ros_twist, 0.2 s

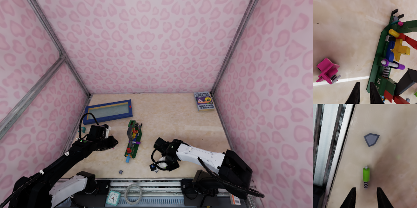R 107 -134 55, -3 9 -100, 92 38 0, 32. L 235 198 81, 40 -38 -84, 10 -89 45, 16. Camera -114 -80 884, 64 1 -77, 0 -100 -2

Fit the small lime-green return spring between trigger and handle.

right_twist: {linear: {x: 0.003, y: 0.005, z: -0.027}, angular: {x: 0.00, y: 0.00, z: 0.00}}
right_gripper: {position: 0.033}
left_twist: {linear: {x: -0.001, y: -0.001, z: -0.001}, angular: {x: 0.00, y: 0.00, z: 0.00}}
left_gripper: {position: 0.015}
